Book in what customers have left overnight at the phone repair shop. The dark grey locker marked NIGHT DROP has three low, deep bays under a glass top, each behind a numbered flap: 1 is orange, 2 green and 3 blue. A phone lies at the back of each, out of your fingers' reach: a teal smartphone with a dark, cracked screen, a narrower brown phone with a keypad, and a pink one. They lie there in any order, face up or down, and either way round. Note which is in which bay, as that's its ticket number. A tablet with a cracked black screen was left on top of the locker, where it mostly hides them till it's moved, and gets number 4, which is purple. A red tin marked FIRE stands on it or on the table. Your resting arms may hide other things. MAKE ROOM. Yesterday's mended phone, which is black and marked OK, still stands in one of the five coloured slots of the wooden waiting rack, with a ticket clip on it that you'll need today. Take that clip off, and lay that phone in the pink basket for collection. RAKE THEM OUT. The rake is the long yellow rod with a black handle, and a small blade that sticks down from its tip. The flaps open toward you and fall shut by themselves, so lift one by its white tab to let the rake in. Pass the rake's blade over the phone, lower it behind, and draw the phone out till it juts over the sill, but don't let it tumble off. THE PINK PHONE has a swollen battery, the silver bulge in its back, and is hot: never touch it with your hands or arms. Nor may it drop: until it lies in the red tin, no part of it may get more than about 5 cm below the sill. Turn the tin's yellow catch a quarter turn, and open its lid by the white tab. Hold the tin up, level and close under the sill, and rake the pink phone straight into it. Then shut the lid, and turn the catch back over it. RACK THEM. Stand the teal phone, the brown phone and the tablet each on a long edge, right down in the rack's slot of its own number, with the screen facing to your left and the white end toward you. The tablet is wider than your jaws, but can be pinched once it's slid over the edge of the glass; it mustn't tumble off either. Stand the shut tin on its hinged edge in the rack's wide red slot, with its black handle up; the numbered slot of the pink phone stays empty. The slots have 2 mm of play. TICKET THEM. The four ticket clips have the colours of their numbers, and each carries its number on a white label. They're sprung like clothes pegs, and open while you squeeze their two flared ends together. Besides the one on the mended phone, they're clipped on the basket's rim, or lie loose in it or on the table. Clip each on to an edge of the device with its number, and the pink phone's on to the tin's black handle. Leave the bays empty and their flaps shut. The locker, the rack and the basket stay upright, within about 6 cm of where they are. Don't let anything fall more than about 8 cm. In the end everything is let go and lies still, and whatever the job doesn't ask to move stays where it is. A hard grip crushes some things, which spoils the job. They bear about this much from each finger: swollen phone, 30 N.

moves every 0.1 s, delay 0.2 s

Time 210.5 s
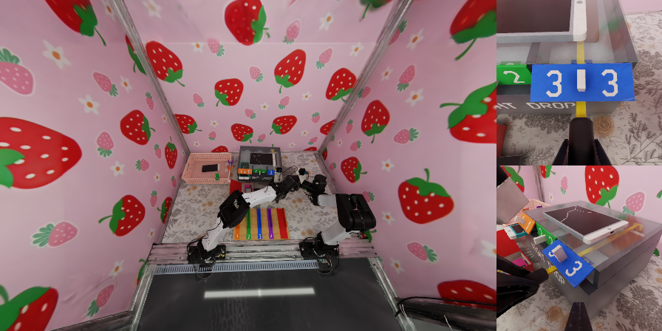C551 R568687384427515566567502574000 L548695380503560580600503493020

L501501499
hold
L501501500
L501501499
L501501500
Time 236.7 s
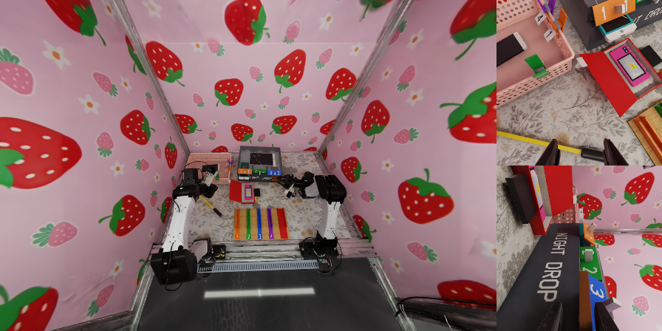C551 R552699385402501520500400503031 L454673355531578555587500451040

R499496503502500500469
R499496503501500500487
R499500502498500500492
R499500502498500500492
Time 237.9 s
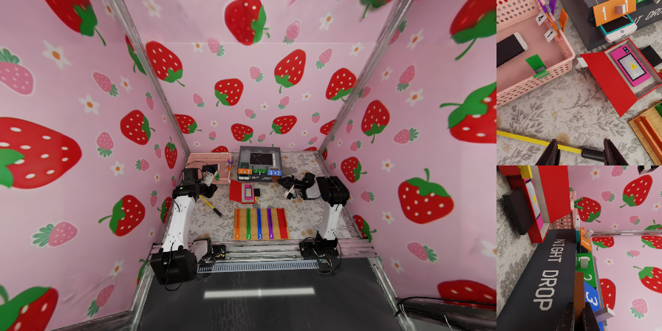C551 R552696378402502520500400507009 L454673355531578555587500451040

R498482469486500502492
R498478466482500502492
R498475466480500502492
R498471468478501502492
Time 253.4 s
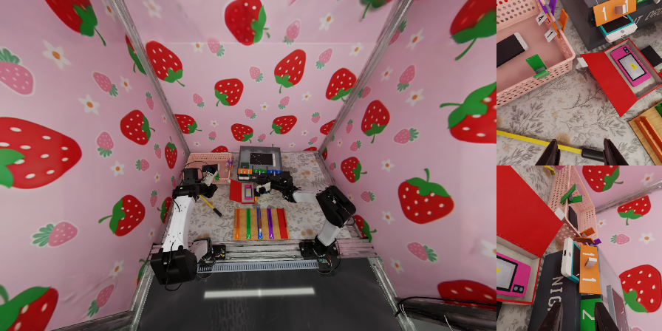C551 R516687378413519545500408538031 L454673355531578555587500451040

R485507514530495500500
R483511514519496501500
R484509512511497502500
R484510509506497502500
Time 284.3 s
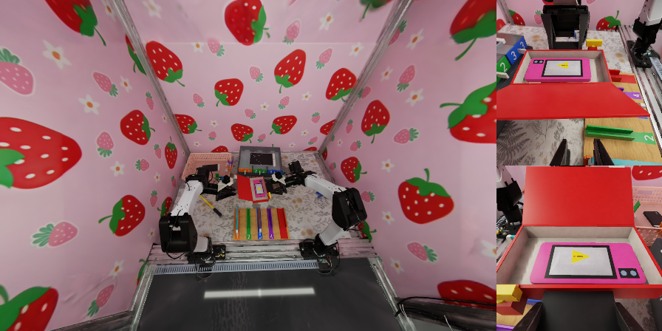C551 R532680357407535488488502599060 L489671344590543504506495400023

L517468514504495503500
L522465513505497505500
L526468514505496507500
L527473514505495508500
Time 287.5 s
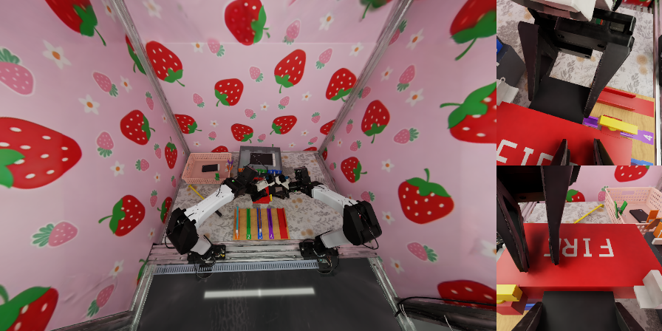C551 R536679352406532506507504600060 L528672344569570518530495405023

R511503517503530497490 L501483505506470496500
R511503517504531497490 L500481505506470495500
R512503518504531497490 L498481505506471495500
R512501520505529497490 L499479505506474493500
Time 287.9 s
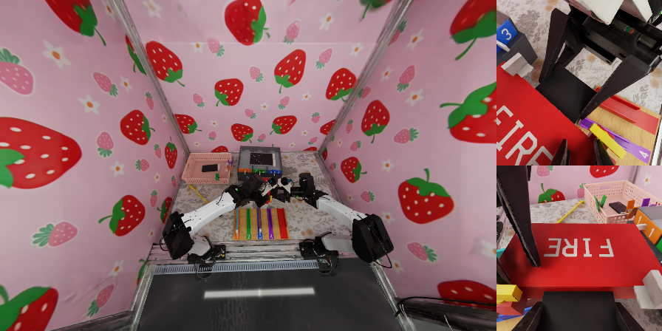C551 R538680350409534523526505596060 L529673340561572534551498414023

R511500521505527497490 L500478505506478492500
R512500522505527498490 L500478503506481492500
R513500521505527498490 L500477500505482492500
R514500521506527498490 L501477498505483492500
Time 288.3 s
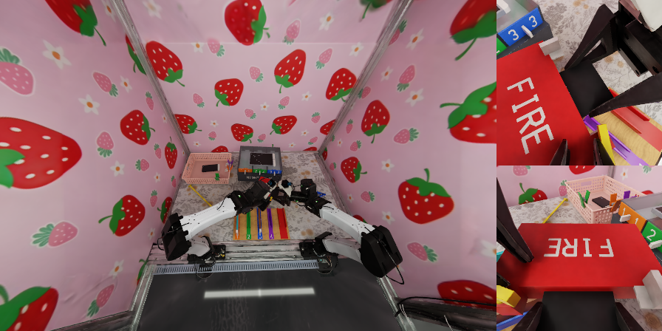C551 R539680348414536536540505591060 L528673339551572547567501426023

R514499522506525498490 L502477499504486491500
R514498525506521498490 L503476501504491491500
R513497526507519499490 L505475503504495490500
R512496525507516499490 L506475502504497491500
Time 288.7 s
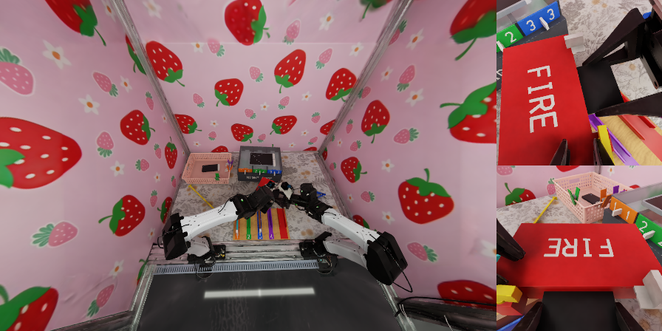C551 R540681347418537544549505587060 L527673338544572554576502435023

R511496523507515499490 L506475502504498491500
R509495521507513499490 L506475502505498491500
R508495520507512499490 L506477503504499492500
R507495517506510500490 L506481504504499493500
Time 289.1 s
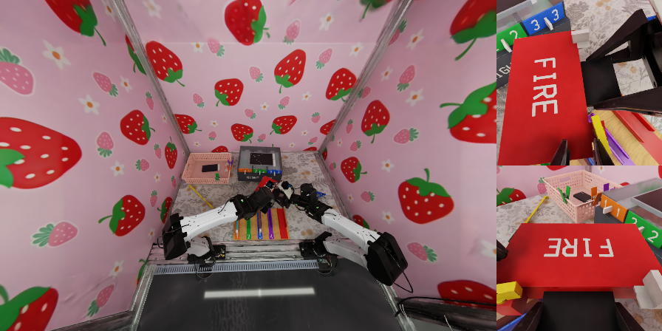C551 R541682349421537549554504584060 L527672337544571555578501437023

R506496513505508499490 L504488505503499496500
R505499509503506499490 L501494505
R504500506502504499490 L498498503
R502501503 L498499503
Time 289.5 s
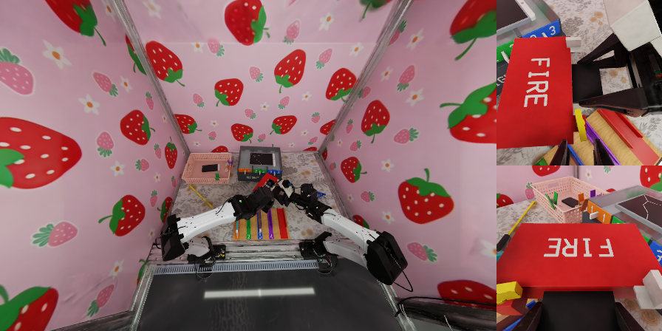C551 R542680353425534557560500580060 L529668337549566556577497436023

R501502501 L497501503
L497501502
L497501502
L498501501
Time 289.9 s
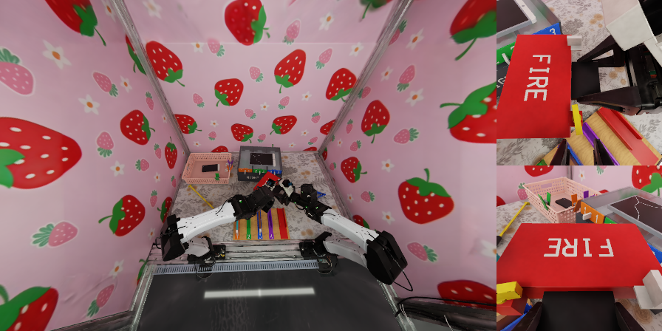C551 R543680354427534559562499578060 L529667338549566557577498436023

L499501501
hold
hold
hold
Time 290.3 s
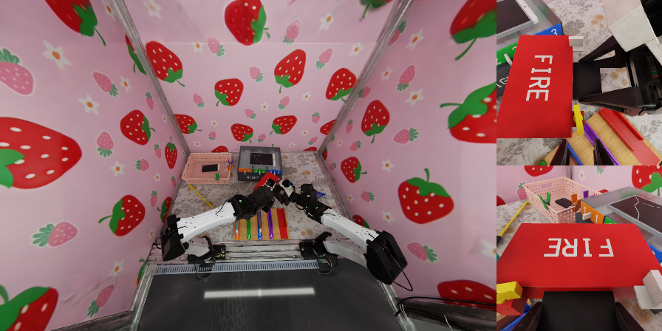C551 R543680354427534559562499578060 L529667338549566558578498437023

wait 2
L503505505501495498500
L506509510502490495500
L510515516502488495500
L513524518501488497500
L512530517499491501500
L510530515498493503500
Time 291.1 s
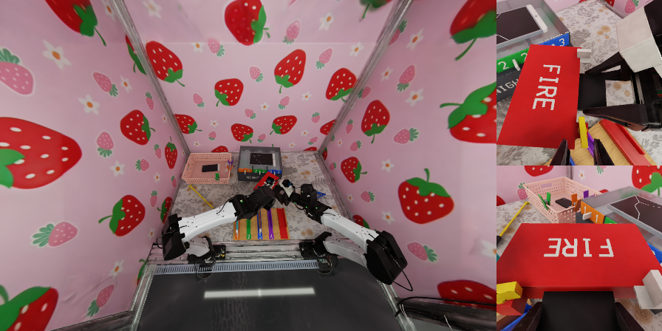C551 R543680354426534558562499578060 L531667342546561564583496444023

L507522511498495503500
L505514508499497501500
L504506505
L503503504
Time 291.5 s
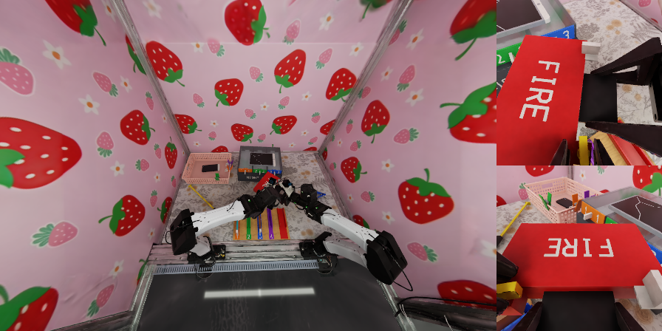C551 R543680354426534558562500579060 L533674345541564565585498448023

L502504503
L502505503
L502505503499498500478
L501505502499499501478
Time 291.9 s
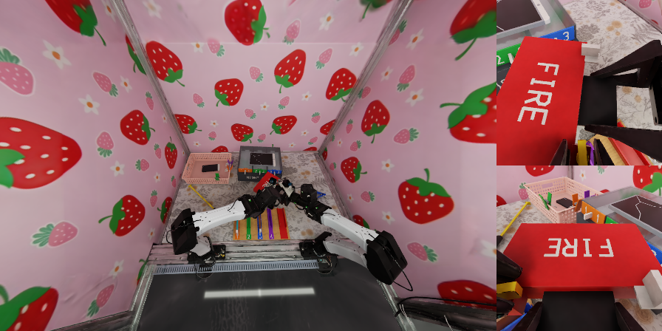C551 R543680354426534558562500579060 L534673345542563565585498448023

L500503501499499501492
L500503501500500501492
L500503501500500501492
R497499502500492500490 L500502501500507501492
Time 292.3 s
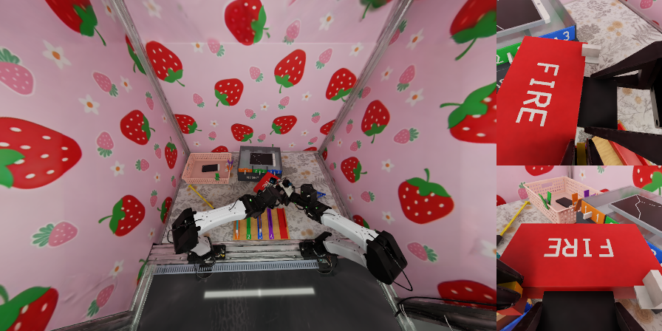C551 R543680354426535558562500579060 L534674345541564565586497449010

R494499504500485500490 L501502500500514501492
R489498504500477500490 L501501499501521500492
R487496503501474500490 L501499497502525500492
R485494499501471500490 L501498492503529500492
R484492496501470501490 L501496489504531501492
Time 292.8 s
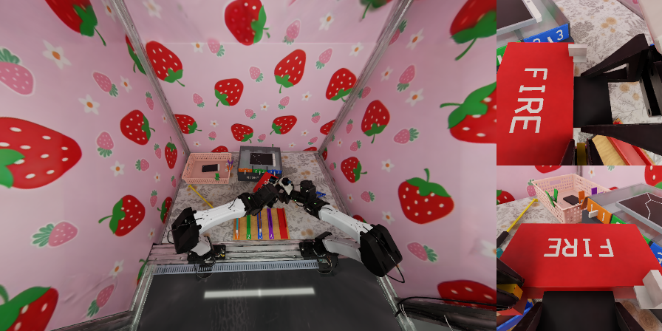C551 R542682357420536547551502586060 L535676348548565559579496439010

R484493494501469501490 L502497487504532501492
R484495491500468501490 L503498485503532501492
R485497489500468501490 L503500483503533501492
R486498487499468501490 L503501481503534501492
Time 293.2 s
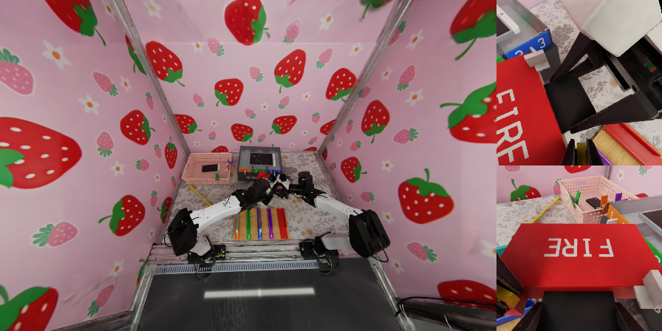C551 R538681361411536527530501595060 L534674349561563548564497423010

R487498484498468501490 L503501480502535501492
R488499482497469501490 L504501479502535501492
R489500480496470501490 L505502479501535501492
R490501479495470501490 L506502478500535501492
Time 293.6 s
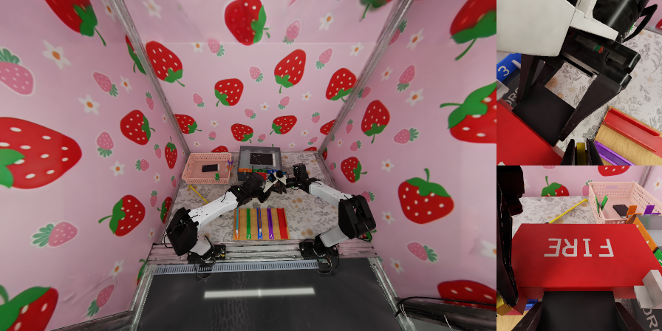C551 R533680362407536503503498600060 L533674350570563534543500410010

R494501477494477502490 L506502477499528500492
R498501475493485502490 L505501475498521499492
R501500472493491501490 L504500475497515499492
R501498477493493502490 L503498480497510499492
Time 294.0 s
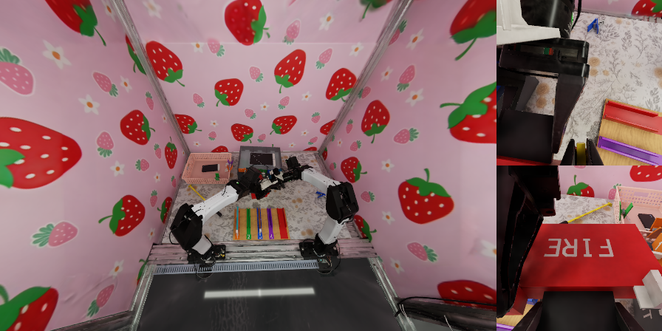C551 R531681363408537485482497598060 L534675350575564520523503403010

R501497482494495502490 L502498484497507499514
R500496484494496502490 L502497486497506498514
R500496487494497502490 L501497489498504498511
R500496489492498501490 L501496492499503498500
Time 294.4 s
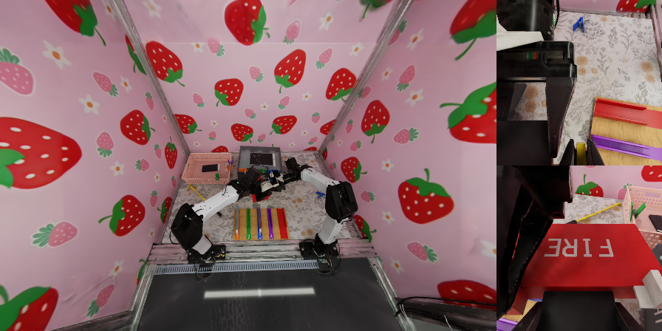C551 R531681360409537482478495597060 L534676347576564514518501402022

R501496490491499501490 L500496496
R501496493492500501490 L500497497
R500498496494500500490 L492491497
R500499498496501500490 L487487497
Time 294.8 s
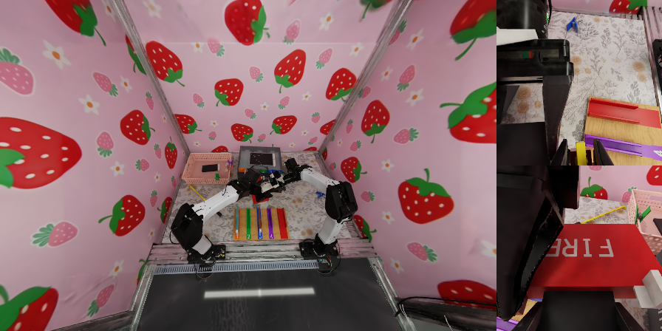C551 R531681358409535478476498597060 L535675345577563511515498401022

L483485497
L483487498
L485491500
L488494500
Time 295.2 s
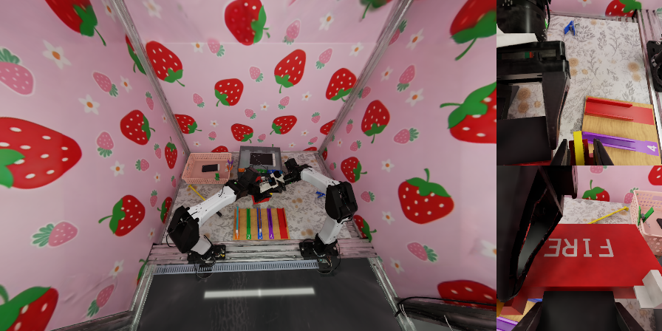C551 R531680357409534478477501597060 L532671344578562511514499401022

L490494500
L490492501
L490490501
R500502500 L491489502
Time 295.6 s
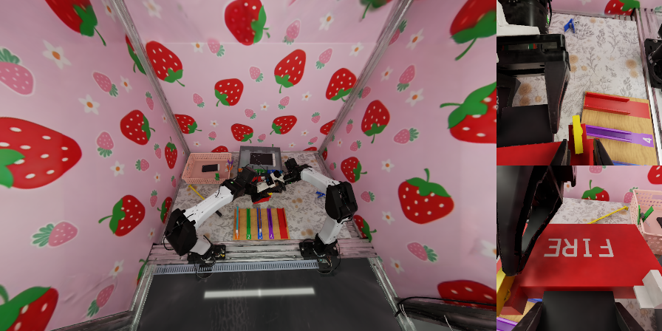C551 R531680358409534478477502597060 L529671343577563510514498401022

R501502499 L494490502
R501502499 L496493502
L497495503
L498495503
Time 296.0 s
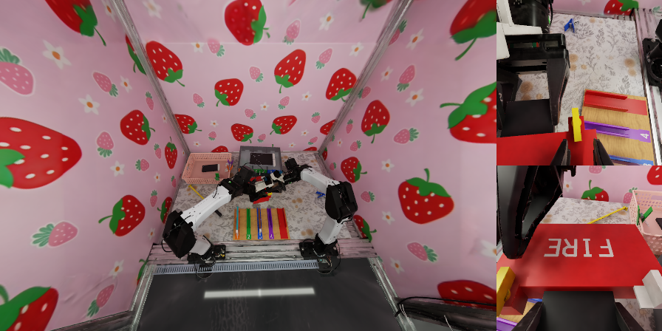C551 R531680358409534478477502597060 L527669342577563510514498401022

L498495503
L498495503
L499495503
L499496503
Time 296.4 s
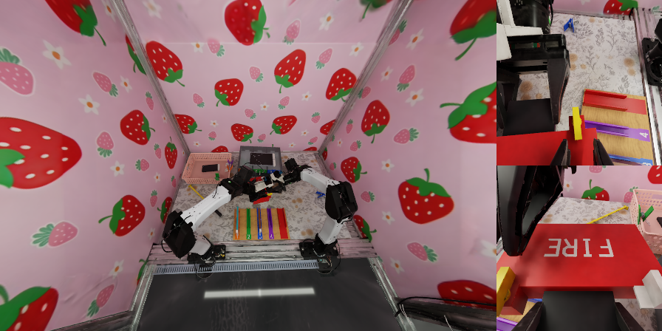C551 R531680358409534478477502597060 L527669342577563510514498401022

L500498502
hold
hold
hold
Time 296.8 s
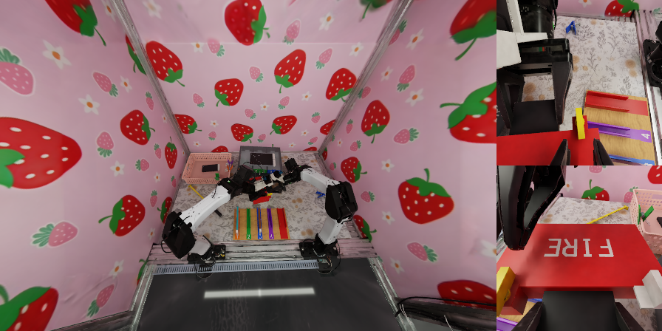C551 R531680358409534478477502597060 L526668343577563511514499401022

R505500495499500494490 L485502503500494502500
R509500489498500488490 L470503507500489503500
R513500486498500484490 L460505508499485504500
R515498485500501481490 L455512507497483506500
R516495484501500480490 L455519507495482507500
R516495484501500479490 L456522507493483507500
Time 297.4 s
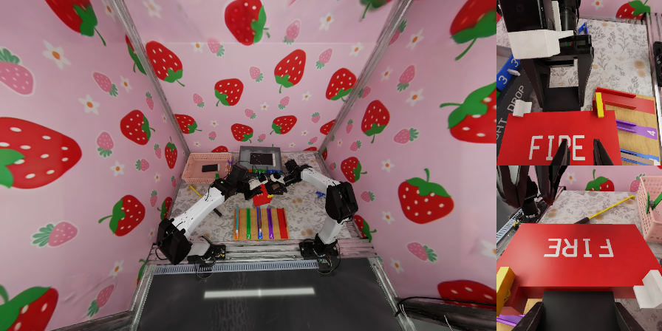C551 R533682354413542476478509597060 L517663346576561522525503403022

R518497484501501478490 L454522507493482507500
R519499484500501477490 L454520507493482506500
R520500484500502477490 L456520505493482506500
R520499484500502477490 L455520505492482506500
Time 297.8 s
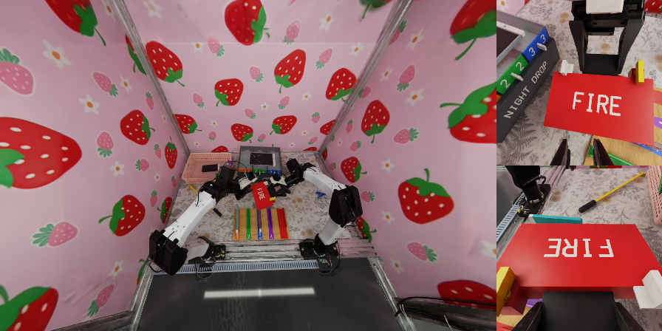C551 R537681349421556476479512597060 L503665349569564533541503409022

R521499483501502476490 L455521505492482506500
R521499484501503477490 L456521505492482506500
R522499484502503477490 L456521504492483505500
R524499485503503476490 L455520504492483505500
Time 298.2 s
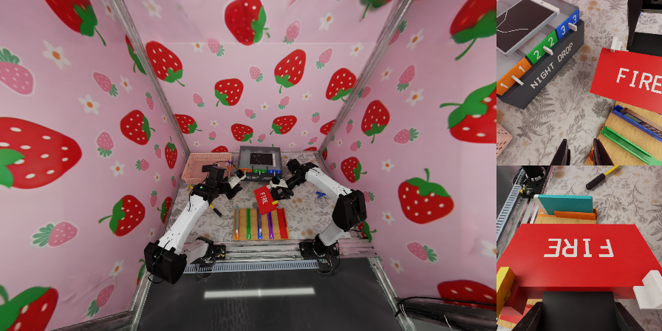C551 R541681344432569476482516597060 L489666351560567544557503418022

R524499486503503476490 L456521504492483505500
R525499486504504476490 L457521503491483505500
R525499486505504476490 L456521503491484505500
R525498487505504477490 L457520503492485504500
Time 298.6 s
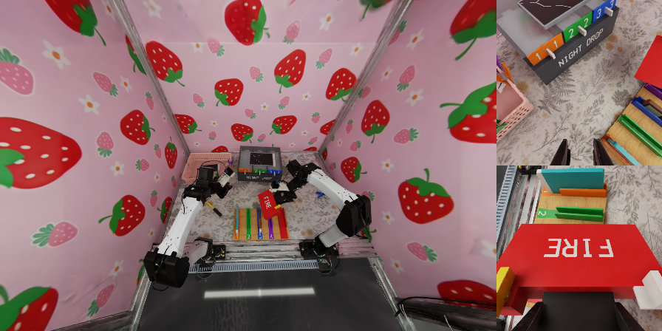C551 R545681338445581477486518597060 L475667354549570552571502430022

R526499487506504476490 L457518504492485504500
R528500487506505475490 L457517504493485504500
R528500488507505476490 L459516505493485504500
R531500486509505474490 L473514503494490503500
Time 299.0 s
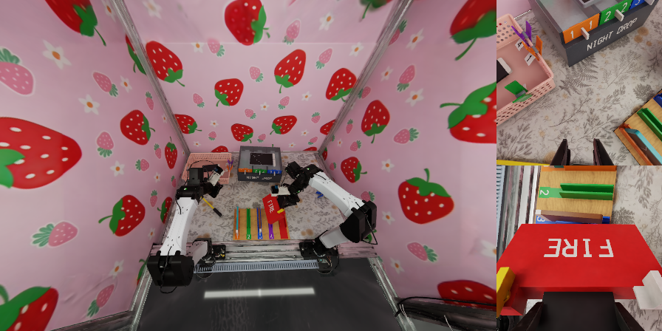C551 R549680333460590481489516598060 L461669356538573556582501443022

R534501484511505472490 L487512502494495502500
R530502489509505476490 L496509501496499502500
R531505491508505476490 L497508501496499501500
R531507495508506476490 L498508501497499501500
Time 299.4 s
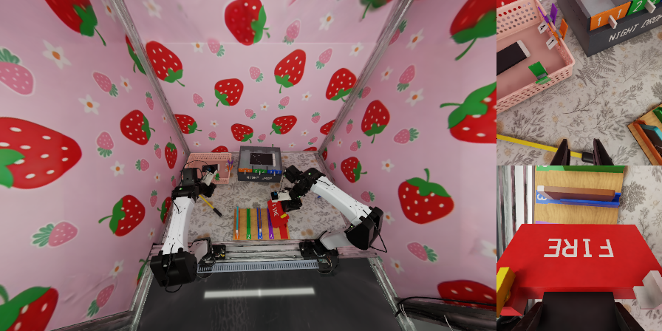C551 R554679326476596488492511599060 L454670356532575557587501450022

R529508494509504476490 L498508501497499501500
R526505497508504481490 L498507501497499501500
R522505502506504484490 L499505500
R519506506504503486490 L499503500
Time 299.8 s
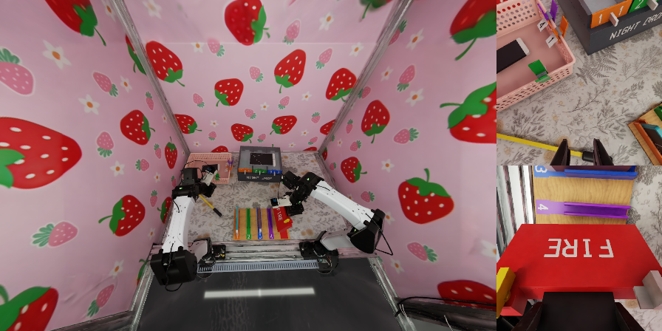C551 R557681322490599491495509599060 L454672356532577556587500451022

R517509507503502486490
R516511506501501486490
R516513505500501486490
R515513505500501486490
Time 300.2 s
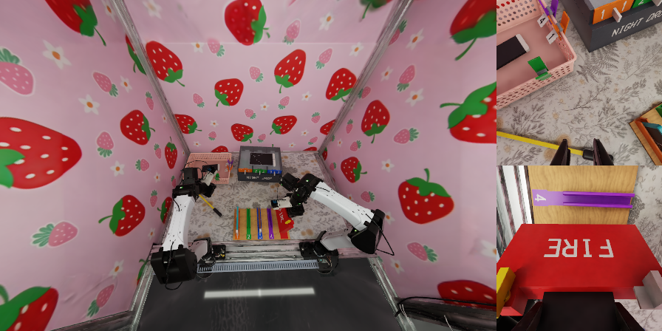C551 R559683322495599491498509600060 L454672356531577555587500451022

R515510505501500487490
R514506505502500489490
R514504505503500490490
R514503505504500490490
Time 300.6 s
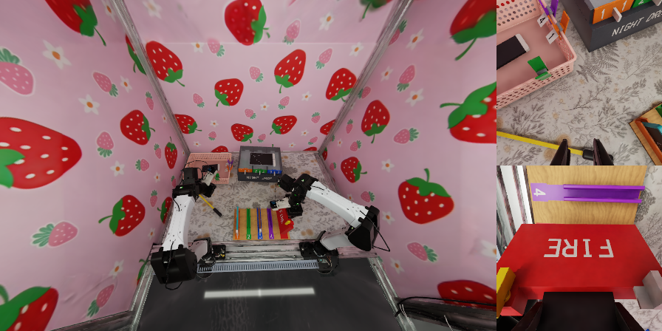C551 R559685322499599488498512599060 L454672356531577555587500451022

R514503505504500490490
R514503505504500490490
R513502505503500491490
R511502504502500493490
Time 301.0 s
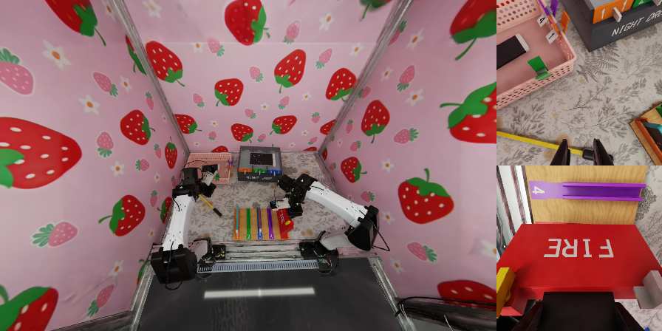C551 R560685323501599490499510599060 L454672356531577555587500451022

R508501503501500495490
R505500502501500497490
R502500501
hold
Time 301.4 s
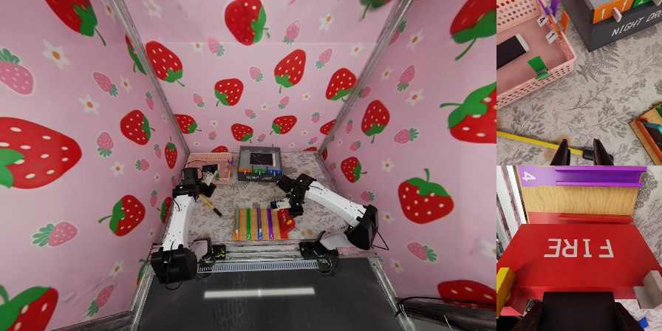C551 R562686324507599491499509600060 L454672356531577555587500451022

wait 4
R499500500
R498503501498500499490
R497505502497500498490
R497506503497500498490
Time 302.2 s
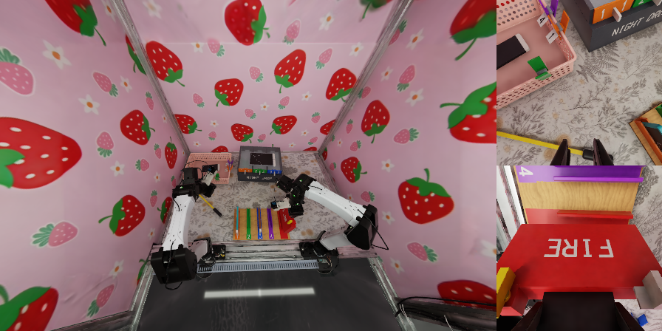C551 R563686324508599491499509600060 L454672356531577555587500451022

R497503503
R497501503499500500490
R497501503
R496504504498500499490
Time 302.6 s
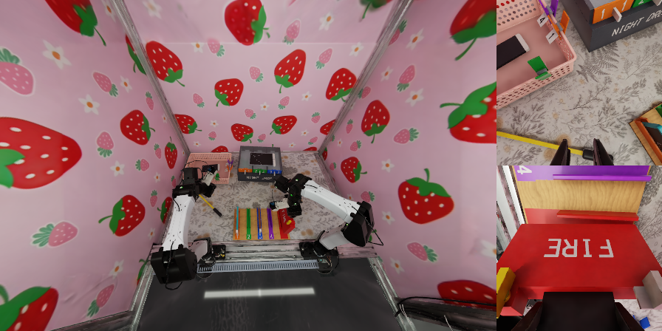C551 R562689324511599488500512599060 L454672356531577555587500451022

R496505505497500498490
R497503504
R498500503
R500497501
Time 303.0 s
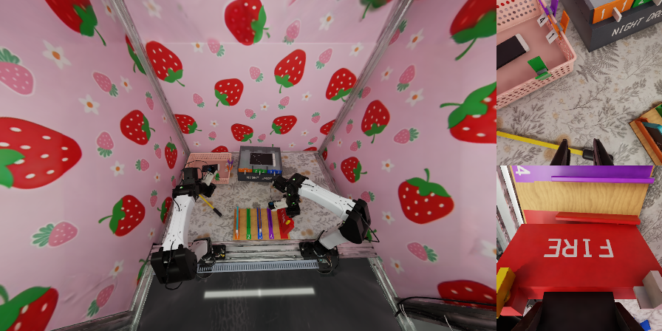C551 R561691325513598485500515599060 L454672356531577555587500451022

R500496501
R500496501
R500496501
R500496501
R500497501
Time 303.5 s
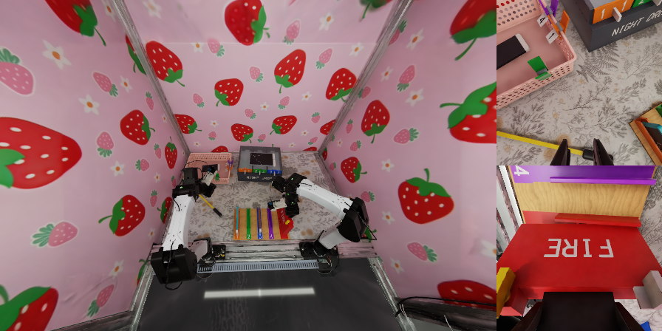C551 R561691325513598485500515599060 L454672356531577555587500451022

hold
hold
hold
hold
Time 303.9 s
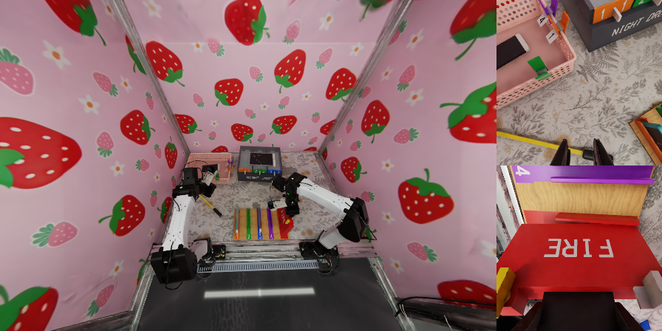C551 R561690325513598485500515599060 L454672356531577555587500451022

R499504496506500500490
R499507491511500499490
R496509490513500496490
R493508493512500493490
R491508500510502492490
R491510502508502491490
